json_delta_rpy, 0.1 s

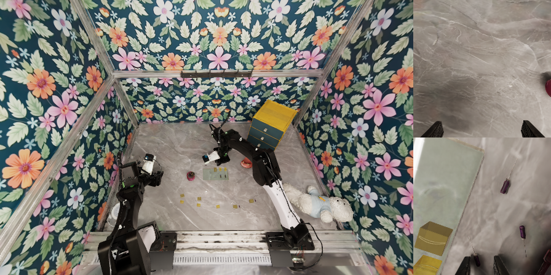R 404 1 18, -8 23 -97, 93 35 1, 21. L 294 329 125, 73 -20 -65, -26 -97 1, 70. Camera -113 62 906, 63 0 -78, 0 -100 -1

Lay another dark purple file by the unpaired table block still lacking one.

{"right": {"grip": 0.22}}
